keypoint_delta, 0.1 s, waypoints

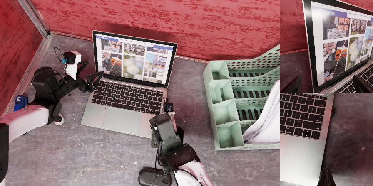R 85 724 162, 1 85 53, 100 -1 -2, 0. L -183 665 383, 68 22 70, 74 -20 -65, 90. Camera 761, -1 92 39, 100 1 0

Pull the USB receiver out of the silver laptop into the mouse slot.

R501515500504494508504494507 L517502520502499498495502503
